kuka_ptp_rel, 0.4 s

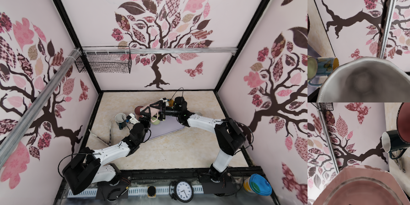R joints 34 101 63 30 -46 91, 339 70 235, 17 98 -10, -14 -8 -99, 79. L joints -45 72 28 43 -29 -89, 323 96 228, 96 -28 -2, 1 -5 100, 93. Camera -138 75 877, 64 -2 -76, -3 -100 0

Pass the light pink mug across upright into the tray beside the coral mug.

R: PTP_REL {A1 0.03, A2 -0.09, A3 -0.39, A4 0.93, A5 -0.05, A6 0.10}
R: GRIP(60.1)
L: PTP_REL {A1 0.04, A2 -0.03, A3 0.09, A4 -0.07, A5 0.01, A6 0.00}
L: GRIP(93.6)
